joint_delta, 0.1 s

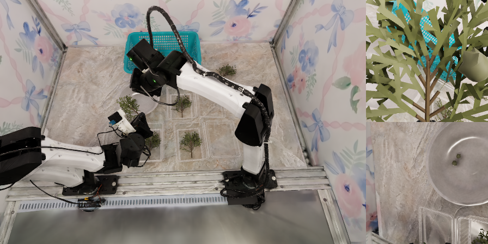R joints 55 107 106 -50 -2 61, 282 102 236, 33 53 -79, 0 -83 -56, 24. L joints -73 73 15 38 -65 -57, 222 102 144, 98 -11 -16, 1 -78 62, 7. Camera -169 -39 838, 46 -2 -89, -4 -100 0

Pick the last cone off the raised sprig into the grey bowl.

R535432441477509626501 L500500500500500500493
